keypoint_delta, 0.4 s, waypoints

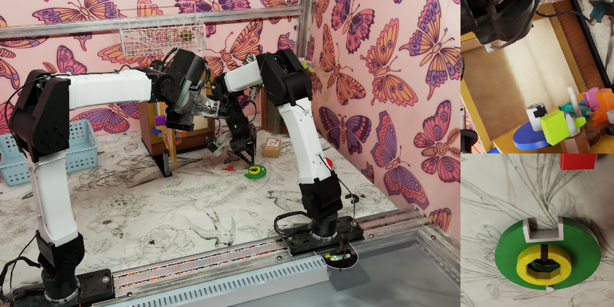R 62 652 1086, 36 93 -4, 14 -1 99, 49. L -115 450 1003, 2 53 85, -19 83 -52, 82. Camera 715, 0 51 86, 100 0 0

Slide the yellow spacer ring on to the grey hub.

R504524501499501507496500499 L498500499504497503503504498
